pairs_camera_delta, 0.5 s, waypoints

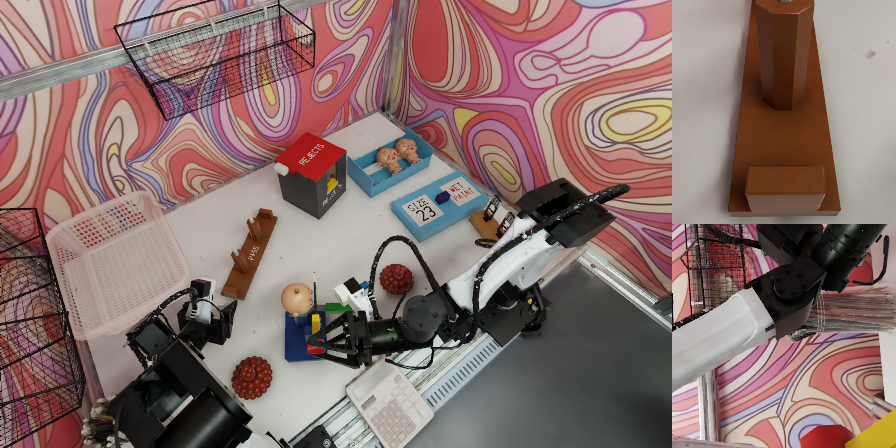R -30 211 593, -99 14 -1, 8 61 79, 55. L -266 184 800, 22 -43 87, 97 18 -15, 58. Camera 805, -1 -58 -81

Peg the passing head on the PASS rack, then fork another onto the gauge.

R: position x=+38 y=+30 z=+59 rotation rx=+16.4 ry=-0.4 rz=-1.6 grip=+1 | L: position x=+0 y=-1 z=+0 rotation rx=+0.2 ry=+0.0 rz=+0.4 grip=+1
